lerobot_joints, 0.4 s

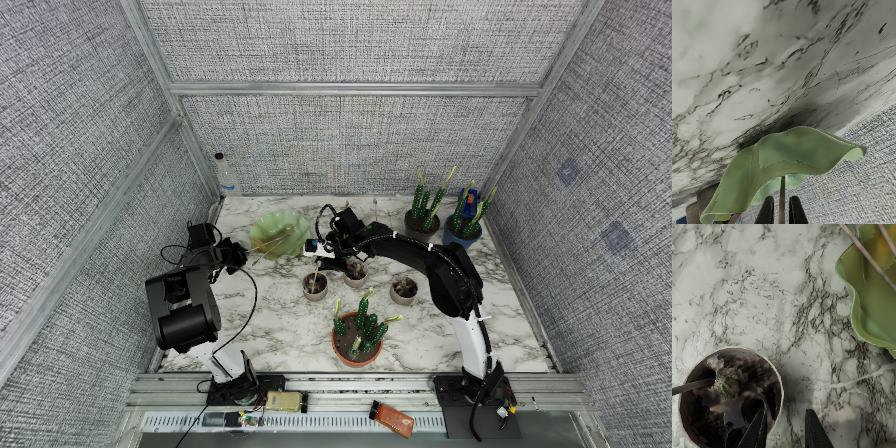R joints 42 126 100 -32 -33 -46, 339 121 101, -3 70 -72, 99 11 7, 24. L joints 22 96 55 -16 30 -107, 393 373 84, 62 -30 -73, 73 57 38, 10. Camera -134 70 876, 64 0 -77, 0 -100 1
{"right_j1.pos": 41.9, "right_j2.pos": 126.0, "right_j3.pos": 100.1, "right_j4.pos": -31.8, "right_j5.pos": -33.0, "right_j6.pos": -46.3, "right_grip.pos": 25, "left_j1.pos": 21.8, "left_j2.pos": 96.5, "left_j3.pos": 55.0, "left_j4.pos": -15.9, "left_j5.pos": 30.2, "left_j6.pos": -106.8, "left_grip.pos": 11}

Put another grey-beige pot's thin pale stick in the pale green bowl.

{"right_j1.pos": 43.1, "right_j2.pos": 128.7, "right_j3.pos": 102.2, "right_j4.pos": -30.2, "right_j5.pos": -31.4, "right_j6.pos": -44.4, "right_grip.pos": 25, "left_j1.pos": 22.0, "left_j2.pos": 95.0, "left_j3.pos": 55.2, "left_j4.pos": -18.3, "left_j5.pos": 30.2, "left_j6.pos": -106.4, "left_grip.pos": 42}
